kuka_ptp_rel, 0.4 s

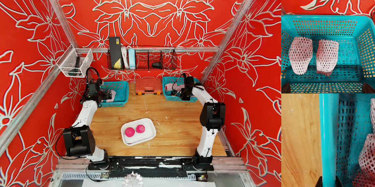R joints 2 119 102 -52 -2 -85, 485 -287 99, 36 5 -93, 93 -7 35, 13. L joints 7 87 70 -25 4 3, 438 348 203, 76 3 -65, 5 -100 2, 97. Camera -126 57 875, 64 1 -77, 1 -100 -1

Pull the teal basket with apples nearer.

R: PTP_REL {A1 0.18, A2 -7.86, A3 -11.36, A4 3.58, A5 0.12, A6 0.14}
R: GRIP(7.7)
L: GRIP(97.4)
